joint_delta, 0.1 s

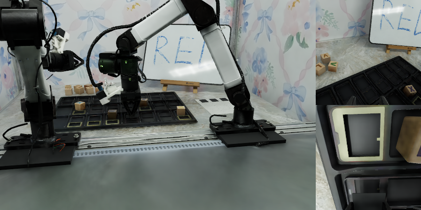R joints 68 117 84 -58 1 -20, 139 43 37, -1 -1 -100, 100 -3 -1, 30. L joints 12 56 19 21 49 0, 300 228 194, 75 -64 -18, -60 -77 21, 27. Camera -756 90 373, 93 -15 -32, -16 -99 0

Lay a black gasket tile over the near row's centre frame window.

R504505479534497492494 L544532484664579468501
